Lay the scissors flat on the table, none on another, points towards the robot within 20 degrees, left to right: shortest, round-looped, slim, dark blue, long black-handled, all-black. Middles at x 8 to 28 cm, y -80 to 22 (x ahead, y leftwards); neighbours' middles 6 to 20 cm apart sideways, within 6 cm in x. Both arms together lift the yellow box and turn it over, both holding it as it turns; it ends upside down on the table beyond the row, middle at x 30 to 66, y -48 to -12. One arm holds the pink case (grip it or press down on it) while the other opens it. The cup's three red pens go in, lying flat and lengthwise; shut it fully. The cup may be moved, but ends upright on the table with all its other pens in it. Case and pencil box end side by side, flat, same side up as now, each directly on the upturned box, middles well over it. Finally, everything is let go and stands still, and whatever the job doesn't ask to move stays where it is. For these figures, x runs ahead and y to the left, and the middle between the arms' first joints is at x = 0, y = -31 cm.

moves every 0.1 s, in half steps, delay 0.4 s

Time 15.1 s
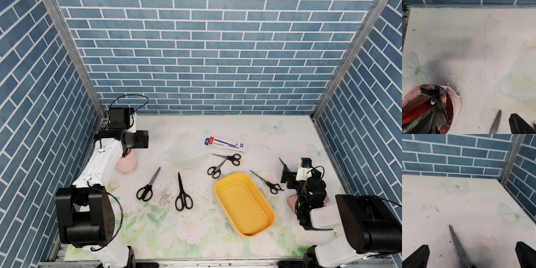C551 R608698372515523596598487487088 L447676391500580561600500499076

L561506489482498501500
L555512486482496501500
L557516485480494502500
L571518486478494502500
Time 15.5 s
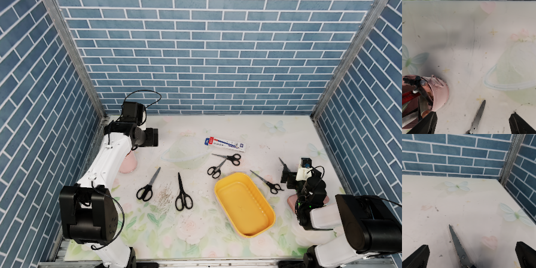C551 R608698372515523596598487487088 L455675389500584555600500500076

L559516489482498501500
L557520485482496501500
L557524485480496504500
L571526486478496504500
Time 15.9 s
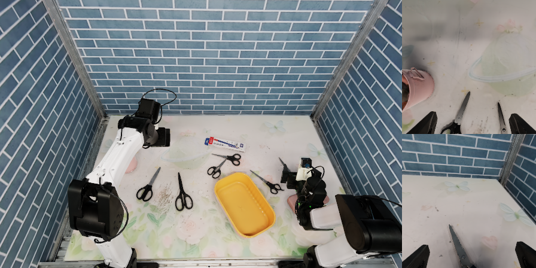C551 R608698372515523596598487487088 L468675387501588548600499499076

L559524489482498503500
L555530484480496504500
L555532484480496504500
L571536484478496504500
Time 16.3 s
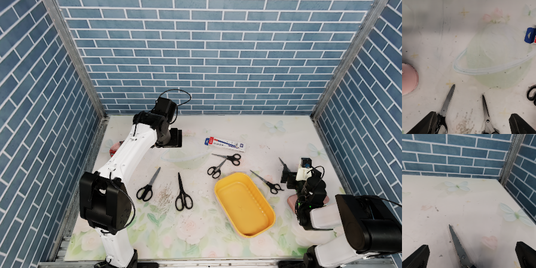C551 R608698372515523596598487487088 L477676386502591542600498499076

L557532485482498503500
L555540484480498504500
L555544482480496504500
L569550484478498502500
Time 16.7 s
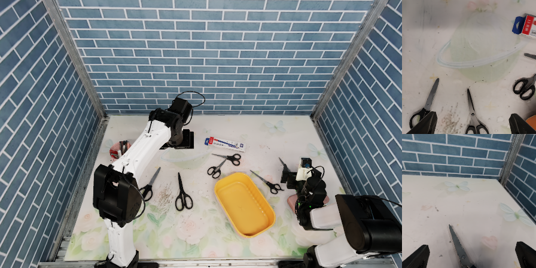C551 R608698372515523596598487487088 L489679384503594534600498498076

L557544483480500504500
L555550480478500502500
L553554480478498502500
L565562479476498502500
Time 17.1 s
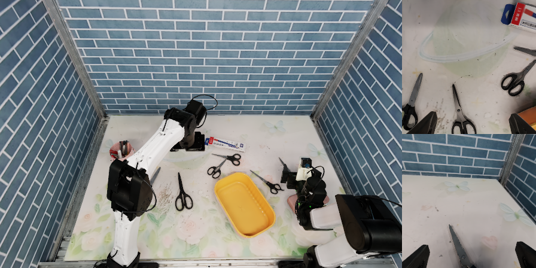C551 R608698372515523596598487487088 L497683383502596529600498499076

L553556480480500502500
L550560476478502502500
L542558479480500502500
L543558485480500502500
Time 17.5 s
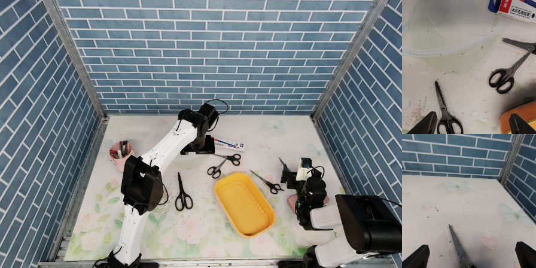C551 R608698372515523596598487487088 L506689381503598522600497499076

L543560481480500504500
L532550479482502503500
L522542480484500503500
L517536483486500503500
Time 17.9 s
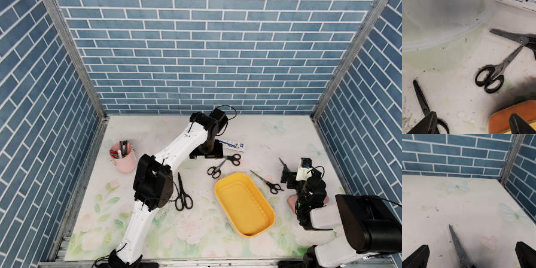C551 R608698372515523596598487487088 L515696380504599515600496498076

L517536485486500503500
L517538485486502505500
L515538483486502505500
L513538481486502505500
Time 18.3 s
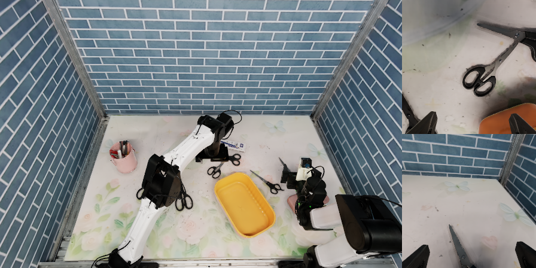C551 R608698372515523596598487487088 L520701379504599510600496498076

L511536481486502505500
L511534483488502505500
L507530485490502505500
L505526484490502505500
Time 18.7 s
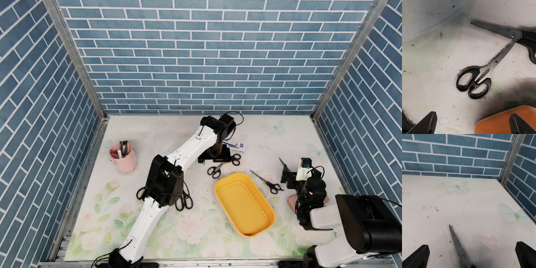C551 R608698372515523596598487487088 L522704379505600508600495499076

L501524486490500505500
L501524486490500505500
L501524486490500505500
L501522488492502505500
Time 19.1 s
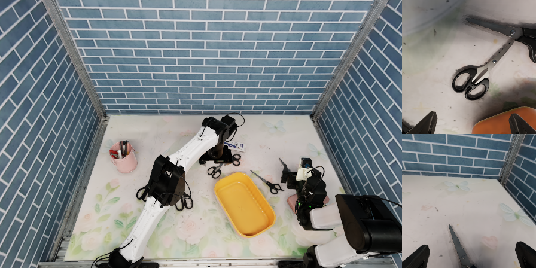C551 R608698372515523596598487487088 L523705379505600506600495498076

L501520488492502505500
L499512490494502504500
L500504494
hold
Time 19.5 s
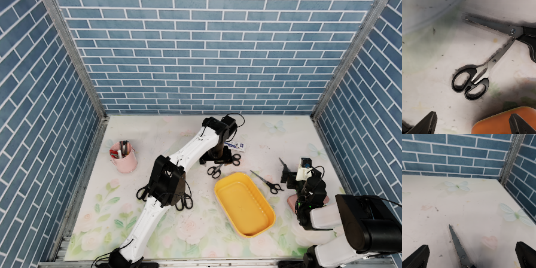C551 R608698372515523596598487487088 L524706378505600505600495499076

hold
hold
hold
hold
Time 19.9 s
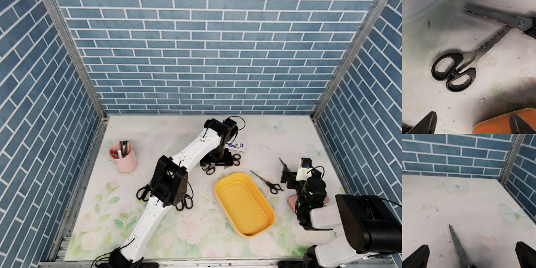C551 R608698372515523596598487487088 L524708377503600502600497498076

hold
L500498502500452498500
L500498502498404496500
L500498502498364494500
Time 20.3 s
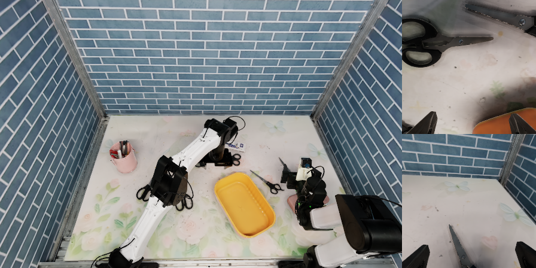C551 R608698372515523596598487487088 L524708377502600502600498498076

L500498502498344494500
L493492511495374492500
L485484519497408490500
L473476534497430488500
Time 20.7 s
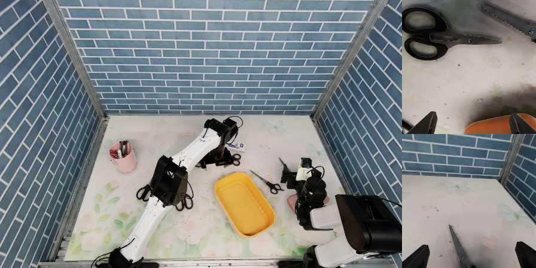C551 R608698372515523596598487487088 L523708376502600502598497522076

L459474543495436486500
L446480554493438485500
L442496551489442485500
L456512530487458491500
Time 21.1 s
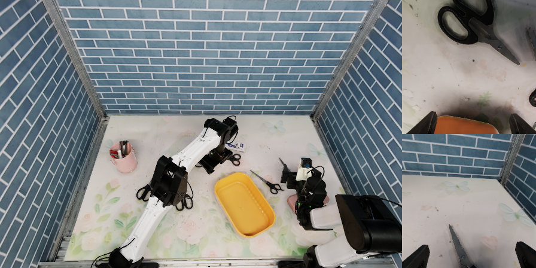C551 R608698372515523596598487487088 L523707377505600502569495572076

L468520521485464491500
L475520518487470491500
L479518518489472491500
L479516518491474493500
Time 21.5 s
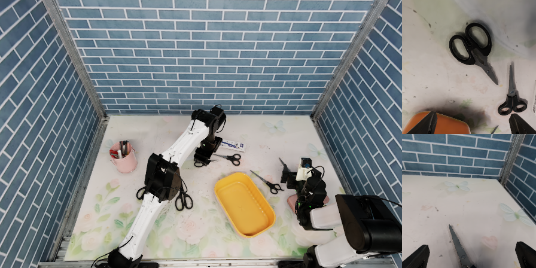C551 R608698372515523596598487487088 L516703385512599504547490588076

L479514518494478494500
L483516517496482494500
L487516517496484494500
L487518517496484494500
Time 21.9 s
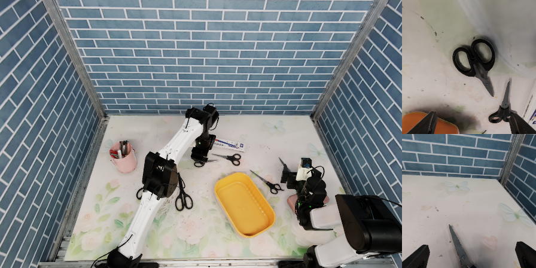C551 R608698372515523596598487487088 L513705387515599502535493594076

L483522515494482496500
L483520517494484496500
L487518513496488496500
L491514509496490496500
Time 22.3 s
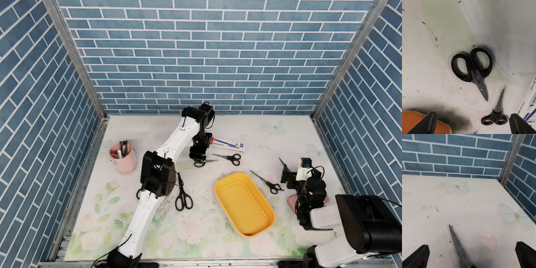C551 R608698372515523596598487487088 L511705389517598501527494596076

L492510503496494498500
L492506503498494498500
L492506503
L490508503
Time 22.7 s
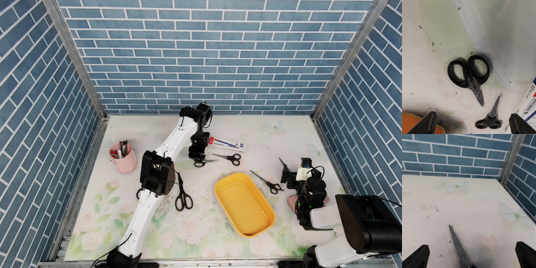C551 R608698372515523596598487487088 L510707391519598501522495597076

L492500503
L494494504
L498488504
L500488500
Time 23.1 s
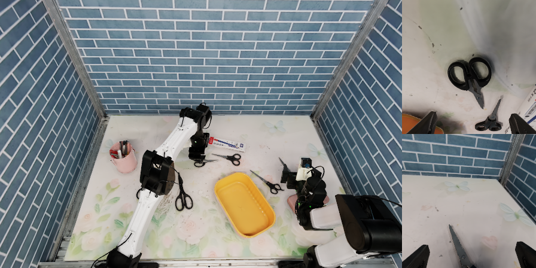C551 R608698372515523596598487487088 L510709391519598500520496598076

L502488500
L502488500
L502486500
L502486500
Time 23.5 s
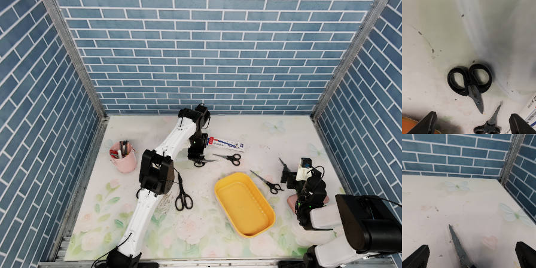C551 R608698372515523596598487487088 L509710391519598500519497598076

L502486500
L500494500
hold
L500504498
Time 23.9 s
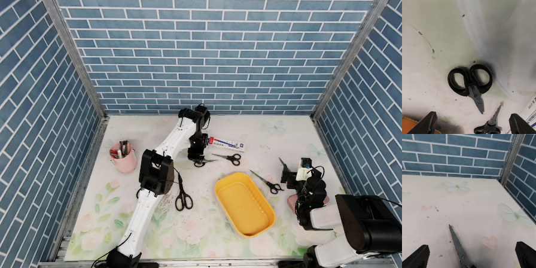C551 R608698372515523596598487487088 L509710391519598500519497598076

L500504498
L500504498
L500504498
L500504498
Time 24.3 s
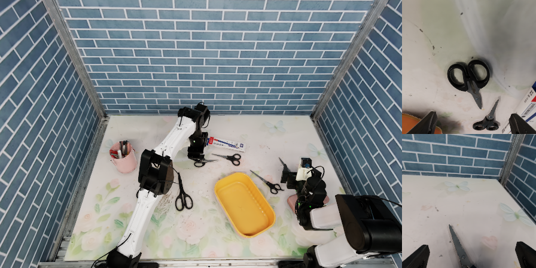C551 R608698372515523596598487487088 L509708391520598501519495598076

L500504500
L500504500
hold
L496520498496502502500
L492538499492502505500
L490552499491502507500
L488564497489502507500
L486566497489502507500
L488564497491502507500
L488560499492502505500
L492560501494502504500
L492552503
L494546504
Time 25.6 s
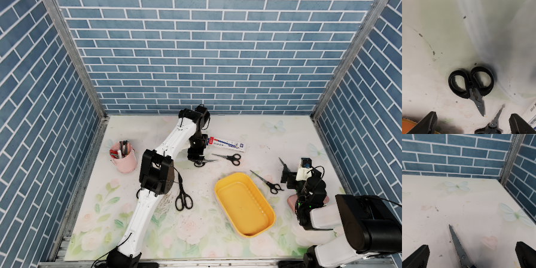C551 R608698372515523596598487487088 L508711391519598498519498598076

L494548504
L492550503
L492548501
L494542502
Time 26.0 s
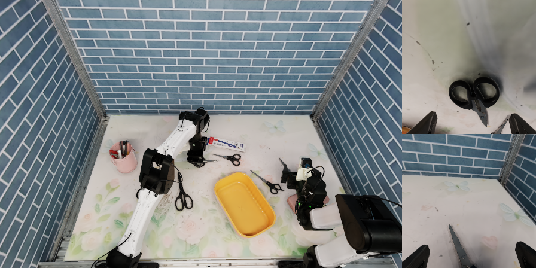C551 R608698372515523596598487487088 L508715391518598497519500598076

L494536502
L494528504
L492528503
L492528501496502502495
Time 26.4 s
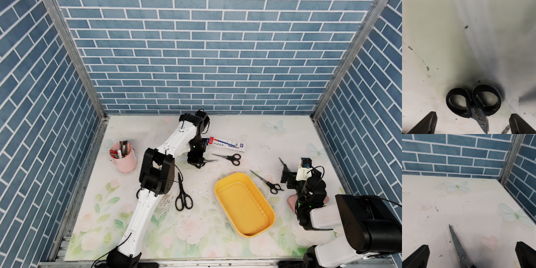C551 R608698372515523596598487487088 L508718390518598496519500598076

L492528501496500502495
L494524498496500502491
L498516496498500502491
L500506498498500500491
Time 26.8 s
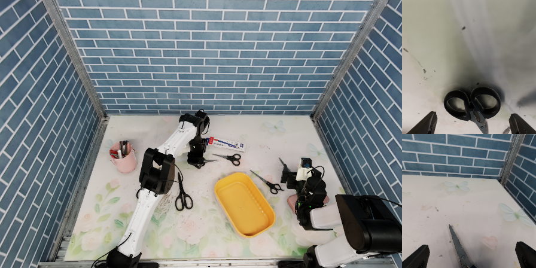C551 R608698372515523596598487487088 L508719391518598497519500598075

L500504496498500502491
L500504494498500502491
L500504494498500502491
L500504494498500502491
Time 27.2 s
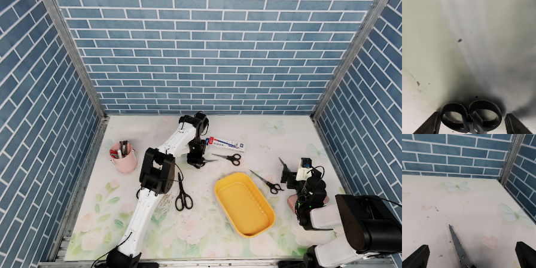C551 R608698372515523596598487487088 L507722392518598496519500598064

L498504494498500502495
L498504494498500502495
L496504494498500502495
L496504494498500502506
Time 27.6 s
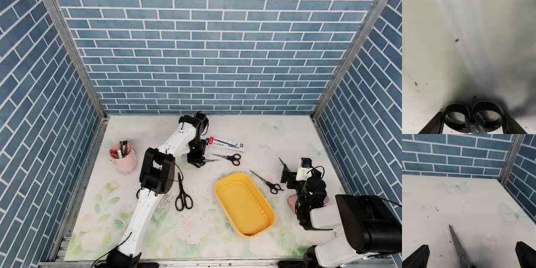C551 R608698372515523596598487487088 L507722392518598496519500598059

L496504494
L496504494
L496504494
L496504494
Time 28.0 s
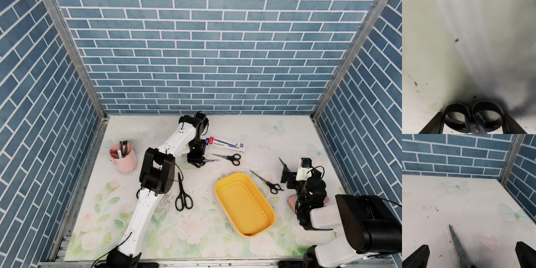C551 R608698372515523596598487487088 L507722392518598497519500598059

L498504494
L498502494
R492502503496498496460 L496474494500500500500
R485502507490496495460 L496442496504500498500
R479504510485496491468 L498416496508500495500
R463500519477492484488 L493406485508508497500
R452506522466488479494 L491398483512518497500
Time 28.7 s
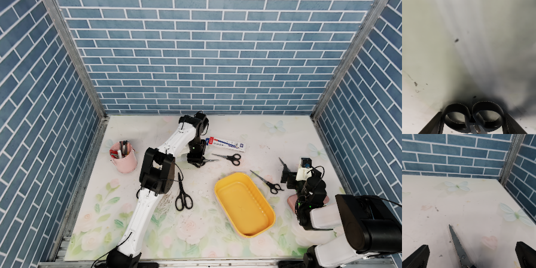C551 R608698372515523596598487487079 L507722392518598497519500598059

R444516523456484473500 L482388471516532497500
R443528517450484472500 L473386460516542499500
R445540510443482470500 L464392449516550499500
R446544506443480470500 L462398447516554499500
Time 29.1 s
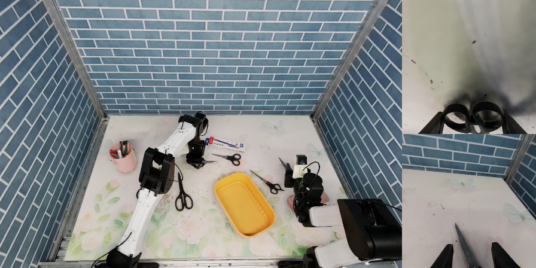C551 R603698374512528595598483493037 L506719389516598493521503598059

R448542506443478470500 L457412443516556499500
R446546504443476470500 L455422445516556499500
R446548502443474470500 L453434444516556499500
R444546500444470472500 L453440446518558497500
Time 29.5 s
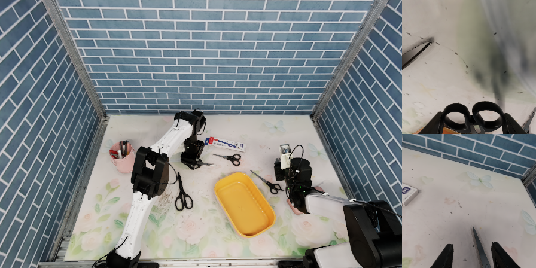C551 R593696380506544590596472507037 L501709381514599491539503592059

R444542498446468474500 L454448448518558497500
R442538499446466476500 L456452449518558495500
R437538495446462478500 L456458451518558495500
R435536493446460480500 L456464451518558495500
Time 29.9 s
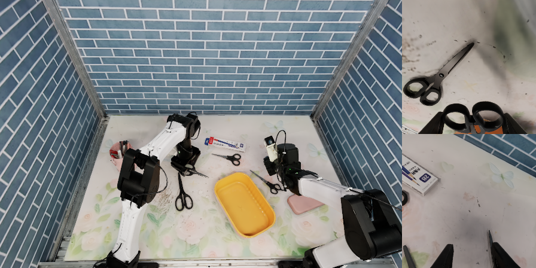C551 R583698385502562579590464526037 L494703368510599486562505579059

R435536491446458482500 L456468451518558495500
R435536487447456484500 L456472451516558495500
R435536485447456486500 L456478451515558493500
R436534483447454488500 L456484451513558493500
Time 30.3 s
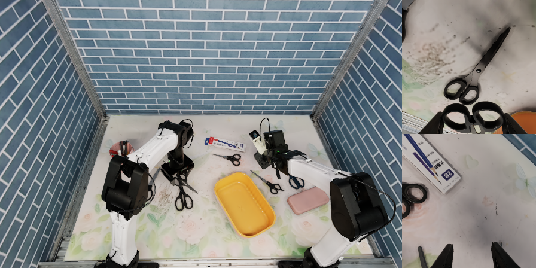C551 R574700390499577564580462547037 L486701356506598483581506559059

R436534481447454490500 L458494453513558493500
R438532477447452492500 L460500457513558493500
R440532473447454494500 L463512459513558493500
R443530466448454496500 L463518463511556491500
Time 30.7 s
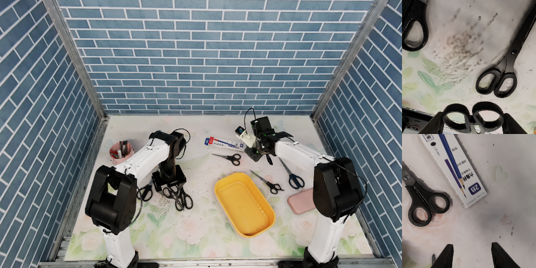C551 R564702396493588548567469567037 L478702344502598480594505535059

R453530462452460496500 L467526469511556491500
R464528455456466498500 L472528478513552491500
R478524448462474497500 L484518495515542491500
R484520449466478497500 L488514505515536491500
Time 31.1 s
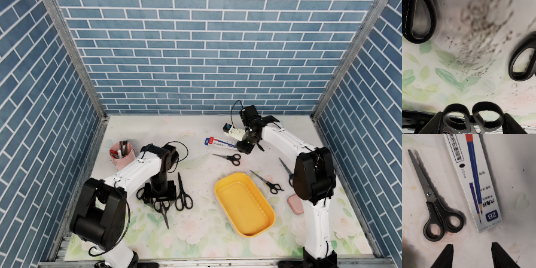C551 R554704401488594530551480584037 L470706332498597477600504508059

R484518453470482498500 L493512513515530491500
R485516459474484498500 L495508510515524491500
R491520457476488498500 L499508518515516493500
R494520456478490498500 L504506526517510493500
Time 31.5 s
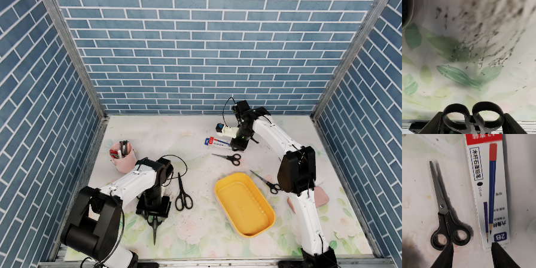C551 R548706403485597517539490592037 L465712324494597475599502485059

R495518458480494500500 L506506528517506493500
R495516464484494499500 L506506528516502495500
R493514468484494499500 L508504525514502495500
R496514472486496499500 L508506525514500495500
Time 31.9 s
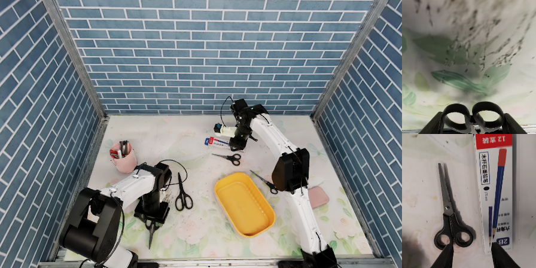C551 R547706403485598512534494594037 L463716322493597475597500474059

R496512478490498499500 L506510524512500495500
R499506486494498500500 L506508522510500495500
R502502494 L506502524510500495500
R502496500 L508496523512500495500
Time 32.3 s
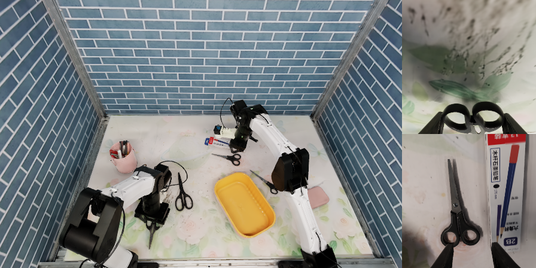C551 R546707399485599507532499595037 L464718322494597478596500473059

R502494502 L508492521512500495514
R502496502 L506492520510500497513
R502496502 L506492520510500497509
R502494504 L505490518510500497500
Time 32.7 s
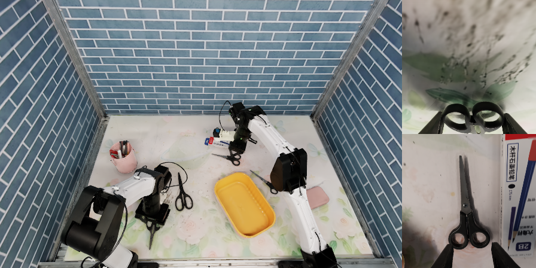C551 R546709398484599503531502595037 L463720323494597478596500473059

R500490506 L505490518510500497500
R500490506 L505490514508500497500
R500488506 L505492512
R500490506 L503496508
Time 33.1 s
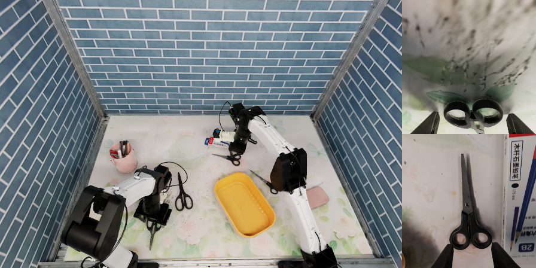C551 R546709397485599502531503595037 L464721323494597478596500473070

R500490506 L502498504
R498490506
R498490504
R498490504
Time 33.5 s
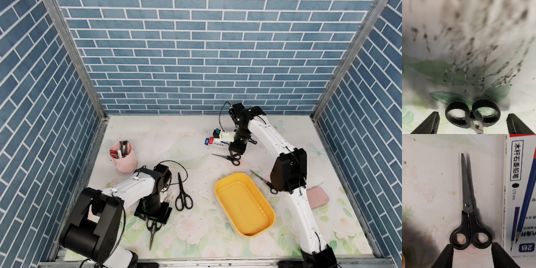C551 R546709397485599502531503595037 L464720325495598481596499473070

R498490504
R500490504
R500490504
R500492502
R500496500
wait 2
R502508498
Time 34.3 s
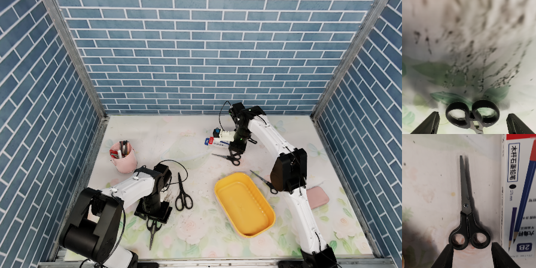C551 R546709398484599503531502595037 L464720325495598482596499473070

R502508498
R502508498
R502508496
R500508496
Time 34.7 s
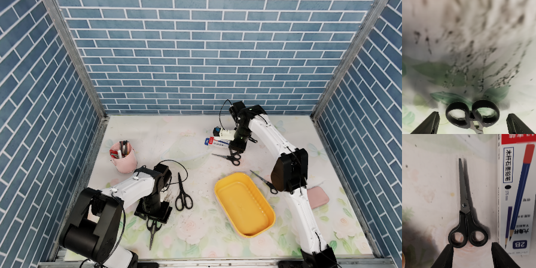C551 R545707398484599505531501595037 L464720325495598482596499473070

R502508498
R502504500
R502504498
R500504498
R500504498
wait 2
R494520498498498498500 L500480500
R486538497498496498500 L500462500
R482550497498494498500 L500448500
R478558496498492498500 L495450492
R476548500502492500500 L493462483492500503500
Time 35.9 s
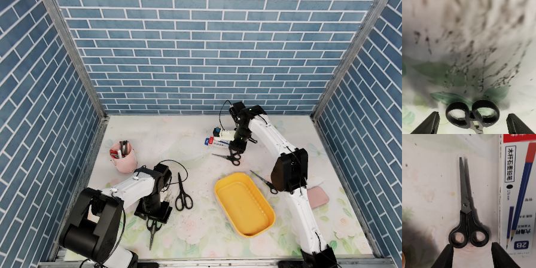C551 R545708398484599504531501595037 L464719325495598482596499473070

R480544502502494500500 L492480479490500503500
R486540503 L492492481490500503500
R489530507 L495498486492500503500
R490522505 L497498490
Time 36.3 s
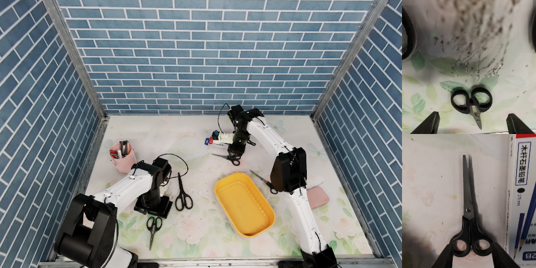C551 R544713397485599502529502596037 L465712328497599486596499473070

R492522503 L497500492
R492526501 L497500492
R494528498 L498502494
R492526501 L498502496
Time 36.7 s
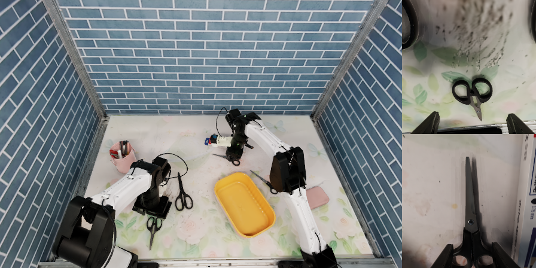C551 R543718397485599503528502596037 L465710326496599483596499473070

R492518501 L500502498
R492510503
R494510500
R494510498
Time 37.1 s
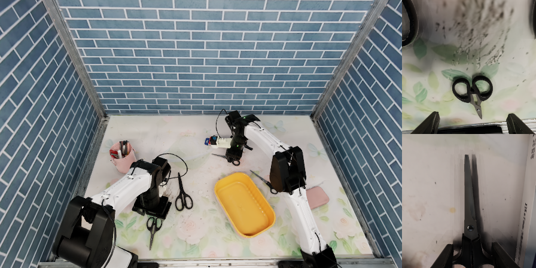C551 R543721397485599502528502596037 L464710325496598482596499473070

R494510498500498500495
R494510496500498500495
R494508496500498500491
R496508496498498500491
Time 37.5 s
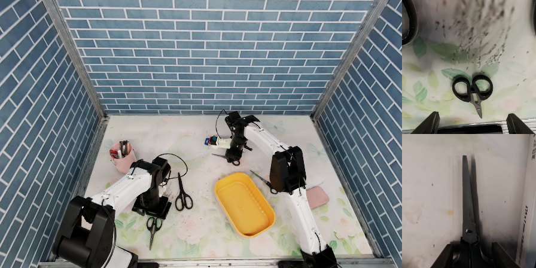C551 R543721397485599503528501596037 L464710325495598482596500473070

R496506494498498498491
R498506494498498498491
R500506496498500498491
R504506498498500498495
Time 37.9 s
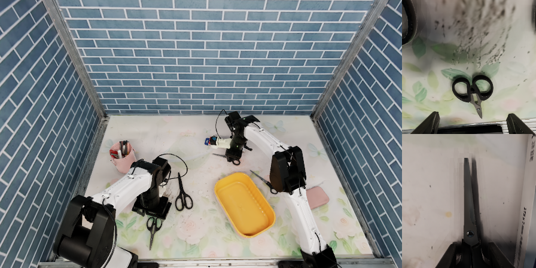C551 R543721398484599504528500596028 L464710325495598482596500473070

R506506498498502498495
R506506498498502498495
R504506498498502498506
R504506498
